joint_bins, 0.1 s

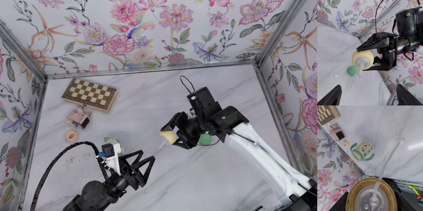R joints 27 94 85 -53 -35 75, 298 -39 222, 7 69 -72, -60 -55 -58, 60. L joints -48 51 23 23 1 -47, 224 47 252, 66 -75 -7, -48 -49 72, 75. Camera 50 2 902, 47 -2 -88, -8 -100 -2

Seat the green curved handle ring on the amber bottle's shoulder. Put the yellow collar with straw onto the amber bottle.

129 127 127 130 128 131 153 128 128 128 128 128 128 207
